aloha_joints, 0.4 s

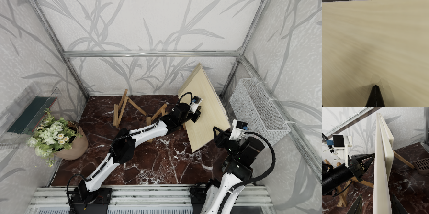R joints -41 33 33 -23 -52 9, 244 -338 271, 94 23 -23, 11 -89 -44, 41. L joints -56 143 125 8 -6 -1, 417 -282 233, 63 -76 -17, -77 -64 0, 0. Camera -119 -57 880, 64 0 -77, 0 -100 0
[-0.975, 2.488, 2.183, 0.139, -0.099, -0.012, 0.00, -0.708, 0.572, 0.583, -0.394, -0.910, 0.158, 0.44]

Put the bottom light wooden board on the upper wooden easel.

[-0.975, 2.489, 2.183, 0.146, -0.099, -0.012, 0.00, -0.708, 0.572, 0.583, -0.394, -0.908, 0.159, 0.38]
